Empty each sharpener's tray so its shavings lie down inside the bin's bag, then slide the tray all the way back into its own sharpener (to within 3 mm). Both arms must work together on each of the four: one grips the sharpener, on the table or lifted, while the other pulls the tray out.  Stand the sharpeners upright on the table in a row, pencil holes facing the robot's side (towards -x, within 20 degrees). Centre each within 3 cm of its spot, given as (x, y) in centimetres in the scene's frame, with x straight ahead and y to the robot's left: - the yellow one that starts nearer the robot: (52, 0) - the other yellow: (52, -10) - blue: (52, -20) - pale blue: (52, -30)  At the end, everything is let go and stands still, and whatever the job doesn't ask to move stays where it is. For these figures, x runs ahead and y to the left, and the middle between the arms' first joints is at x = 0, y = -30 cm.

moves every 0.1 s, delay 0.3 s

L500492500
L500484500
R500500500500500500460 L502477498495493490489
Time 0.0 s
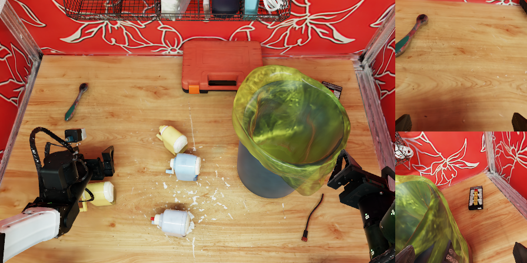C562 R581640308517533593592528473093 L426692340504551586600494499093

R500500500500500500460 L504471498491486481489
R500500500500500500466 L506473491482474470493
R500500500500500500486 L507483479473466463500
R500500500500500500493 L508493464465458462500
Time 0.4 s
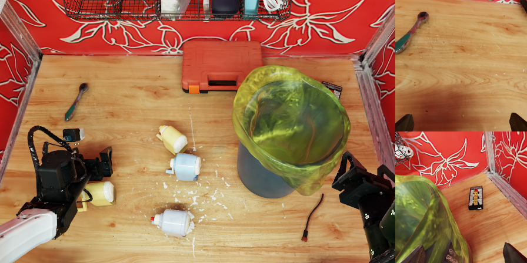C562 R581640308517533593592528473054 L427687340504554584599488503082

L507500453460452464500
L507504444457447469500
L504507438455443474500
L501513434454440481500
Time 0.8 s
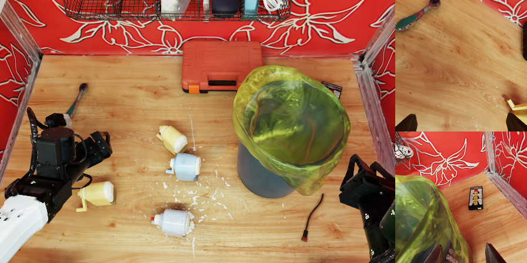C562 R581640308517533593592528473040 L432677337503571570583459539082

L499514432454438486500
L496514436459441493500
L495512442463445498500
L495512455474462500500
